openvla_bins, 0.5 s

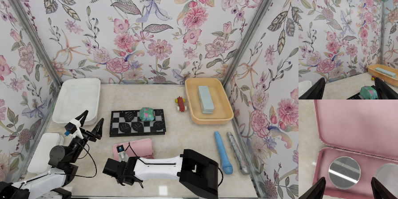R -102 333 837, -15 25 96, 92 -33 23, 76. L -237 75 745, 44 -86 26, 88 36 -30, 82. Camera 898, 1 -64 -77

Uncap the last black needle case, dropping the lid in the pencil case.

128 128 128 129 129 127 207 128 128 128 128 128 128 223
